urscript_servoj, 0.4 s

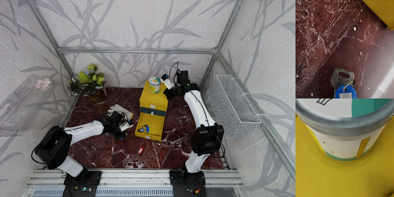R joints 7 99 100 -52 -24 -27, 443 -185 265, 53 47 -71, 66 -75 1, 0. L joints -34 91 49 -28 8 24, 260 99 38, 19 -31 -93, -86 -50 -1, 34. Camera -122 -65 887, 64 -1 -77, 0 -100 1
servoj([0.1299, 1.7332, 1.7423, -0.8994, -0.4172, -0.4676]) # right
rq_move(255) # right
servoj([-0.5886, 1.5943, 0.8633, -0.4926, 0.1324, 0.4186]) # left
rq_move(160) # left

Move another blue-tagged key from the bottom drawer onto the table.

servoj([-0.5862, 1.6267, 0.8540, -0.4840, 0.1328, 0.4206]) # left
rq_move(156) # left
